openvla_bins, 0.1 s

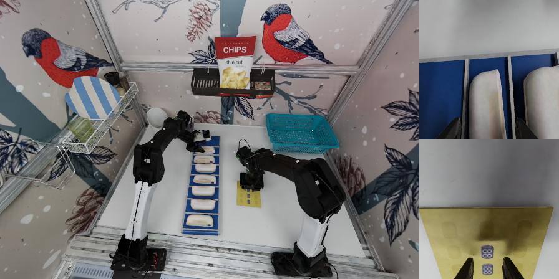R 191 238 829, 4 69 72, 99 8 -13, 27. L -38 40 950, 66 45 60, -6 83 -56, 51. Camera 802, -3 -68 -73

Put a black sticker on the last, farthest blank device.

128 128 128 128 128 128 74 128 130 131 128 128 128 148
